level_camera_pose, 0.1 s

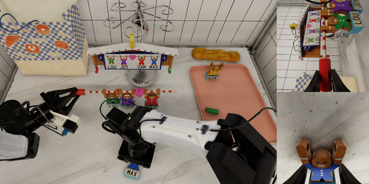R -3 697 183, -6 98 -17, 96 1 -29, 56. L -205 560 368, 74 0 67, 4 100 -4, 20. Camera 714, 1 83 56, 100 -1 0
R499674296494598483596501471056 L449640342574500567504600496020

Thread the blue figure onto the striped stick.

R499674296494598483596501471057 L449640342574500567504600496000
